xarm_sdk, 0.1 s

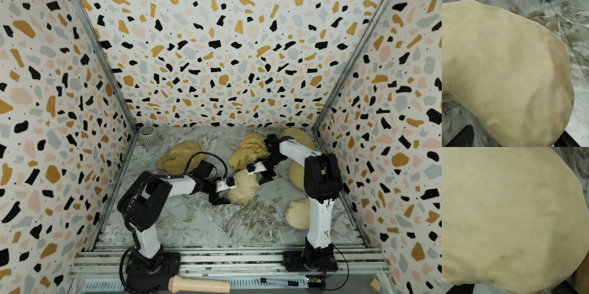R 354 -133 58, -18 47 -86, 94 34 -1, 70. L 265 9 57, -1 -77 -63, -100 -1 2, 71. Camera -127 62 878, 64 -2 -77, -1 -100 2
right.set_servo_cartesian([353.9, -132.8, 58.4, -179.3, -30.2, 109.3])
right.set_gripper_position(627)
left.set_servo_cartesian([264.6, 9.0, 56.7, 178.2, -50.7, -88.3])
left.set_gripper_position(637)

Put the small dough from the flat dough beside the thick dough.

right.set_servo_cartesian([317.8, -160.1, 79.4, -173.6, -38.1, 108.1])
right.set_gripper_position(621)
left.set_servo_cartesian([296.1, -61.1, 108.2, 188.3, -57.5, -96.9])
left.set_gripper_position(627)
